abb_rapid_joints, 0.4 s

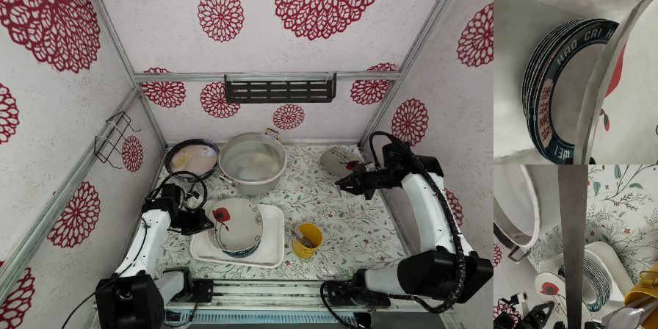R joints -10 81 85 -79 -42 41, 286 -239 265, 32 62 -71, -56 -48 -67, 10. L joints 7 65 46 -66 39 -4, 189 221 137, 16 -62 -77, 8 -77 64, 5. Camera -122 61 857, 64 3 -76, 2 -100 -2
T_ROB_R: MoveAbsJ [-10.1,81.3,84.8,-79.1,-42.2,40.7], vmax, fine, tool0;
T_ROB_R: g_MoveTo 10.4;
T_ROB_L: MoveAbsJ [7.4,64.5,46.3,-65.6,39.5,-4.3], vmax, fine, tool0;
T_ROB_L: g_MoveTo 5.1;

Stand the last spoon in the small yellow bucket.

T_ROB_R: MoveAbsJ [-2.1,60.7,65.3,-83.4,-57.4,76.8], vmax, fine, tool0;
T_ROB_R: g_MoveTo 0.0;
T_ROB_L: MoveAbsJ [7.8,67.9,46.3,-67.7,45.4,-2.9], vmax, fine, tool0;
T_ROB_L: g_MoveTo 0.0;
